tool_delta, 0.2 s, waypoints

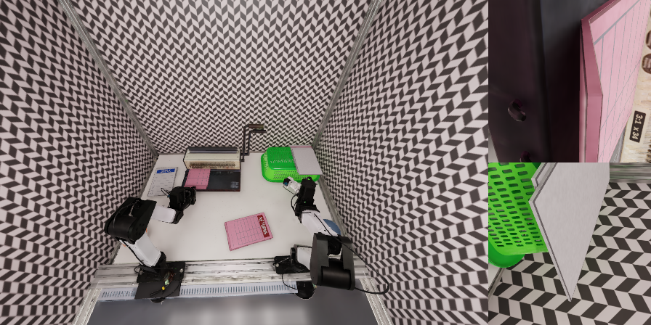R 334 722 488, 42 33 84, 15 -94 30, 35. L -298 828 515, 14 44 89, 0 -90 44, 2. Camera 883, 0 76 65, 100 0 0

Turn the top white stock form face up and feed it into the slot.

R509473534483508493501 L487500487497497502498
